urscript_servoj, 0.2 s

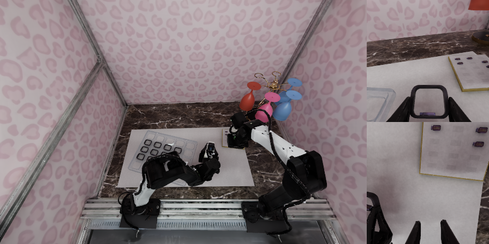R joints 20 91 69 -56 -3 22, 303 -181 113, 17 12 -98, -1 -99 -12, 26. L joints -67 120 50 49 -54 -15, 304 -60 81, 96 -18 -23, -19 -98 -2, 47. Camera -117 36 887, 60 6 -79, 4 -100 -5
servoj([0.3552, 1.5914, 1.2052, -0.9705, -0.0537, 0.3896]) # right
rq_move(184) # right
servoj([-1.1655, 2.0923, 0.8782, 0.8521, -0.9490, -0.2656]) # left
rq_move(127) # left

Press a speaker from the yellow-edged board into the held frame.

servoj([0.3068, 1.4409, 0.9943, -0.6971, 0.0161, 0.2173]) # right
rq_move(175) # right
servoj([-1.2074, 1.9825, 0.8726, 0.3768, -0.8933, -0.5746]) # left
rq_move(245) # left
